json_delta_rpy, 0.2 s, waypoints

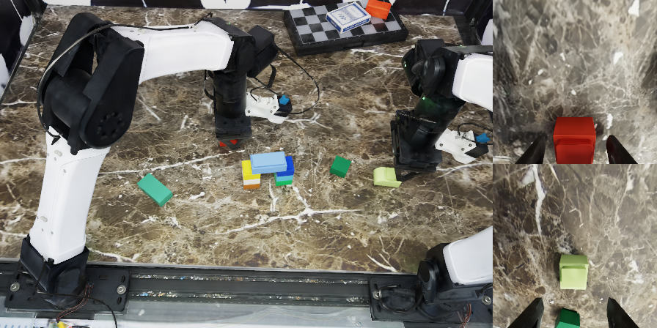R 234 -278 68, -1 0 -100, -100 9 1, 56. L 323 41 24, 0 0 -100, -99 -13 -1, 55. Camera -152 -1 689, 52 2 -86, 3 -100 0

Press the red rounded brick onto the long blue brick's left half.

{"right": {"grip": 0.61}, "left": {"position": {"x": 0.2, "y": -0.1, "z": -5.1}, "rotation": {"roll": 0.2, "pitch": 0.2, "yaw": 0.0}, "grip": 0.61}}
